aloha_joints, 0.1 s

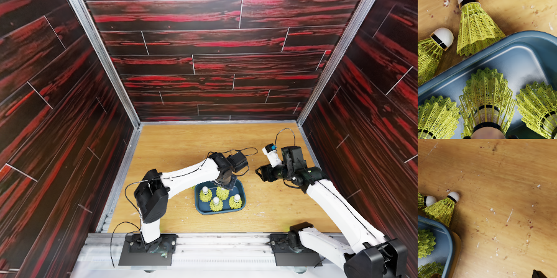R joints 14 60 48 -39 -15 0, 268 -191 185, 52 40 -76, 40 -89 -20, 64. L joints -58 106 88 -62 -7 -34, 226 -11 132, 20 -8 -98, -39 -92 0, 24. Camera -118 45 884, 63 2 -77, 0 -100 -2
[-1.018, 1.851, 1.544, -1.084, -0.129, -0.598, 0.27, 0.238, 1.043, 0.836, -0.678, -0.263, -0.002, 0.73]

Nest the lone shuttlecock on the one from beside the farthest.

[-1.020, 1.857, 1.545, -1.085, -0.125, -0.595, 0.24, 0.238, 1.043, 0.836, -0.678, -0.263, -0.002, 0.73]
